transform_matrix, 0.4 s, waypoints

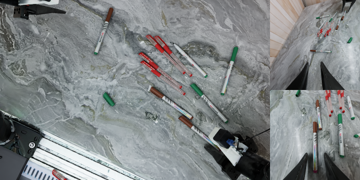R 199 -213 20, 17 67 -72, 96 -27 -3, 42. L 333 261 159, 35 -71 -61, -93 -23 -27, 29. Camera 145 -10 746, 13 6 -99, 41 -91 0
right matrix: 0.220 0.961 0.168 0.199 0.688 -0.274 0.672 -0.213 0.692 -0.032 -0.722 0.020; gripper: 0.042
left matrix: -0.049 -0.935 0.352 0.333 -0.660 -0.234 -0.714 0.261 0.750 -0.267 -0.605 0.159; gripper: 0.029

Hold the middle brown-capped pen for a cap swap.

right matrix: 0.189 0.965 0.184 0.198 0.680 -0.263 0.684 -0.209 0.708 -0.004 -0.706 0.011
left matrix: -0.049 -0.935 0.351 0.333 -0.658 -0.234 -0.716 0.261 0.751 -0.266 -0.604 0.160; gripper: 0.030
